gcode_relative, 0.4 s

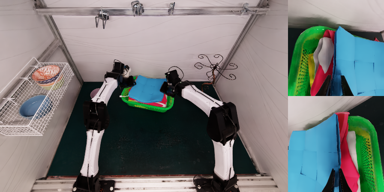R 533 -89 149, 63 18 -76, -26 -87 -42, 9. L 604 125 145, 50 -51 -70, -22 -86 47, 16. Camera -58 60 793, 64 -1 -77, -1 -100 0

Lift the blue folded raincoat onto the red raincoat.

T1 G91 G1 X-0.2 Y-1.1 Z-3.4 A0.1 B0.2 C0.0 S0.0
T2 G91 G1 X0.3 Y0.3 Z-2.5 A0.3 B0.6 C-0.2 S0.0
